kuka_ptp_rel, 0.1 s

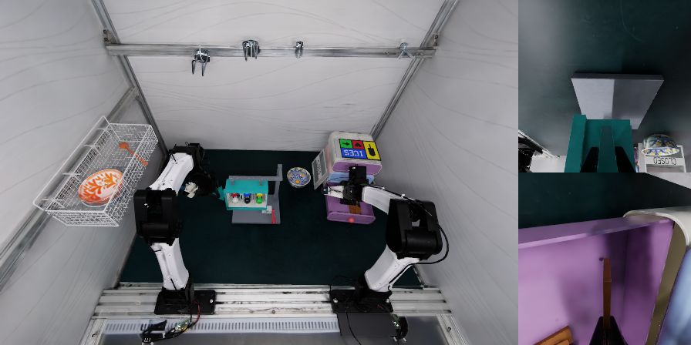R joints -3 101 59 -15 3 -87, 424 -338 64, 54 -8 -84, 83 -10 55, 4. L joints -3 111 97 -77 25 -91, 363 224 144, -2 -42 -91, 100 -1 -2, 10. Camera -125 64 865, 64 -2 -76, -1 -100 1

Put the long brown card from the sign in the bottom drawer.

R: PTP_REL {A1 0.02, A2 -0.01, A3 -0.06, A4 0.06, A5 0.01, A6 0.01}
R: GRIP(0.0)
L: GRIP(0.0)
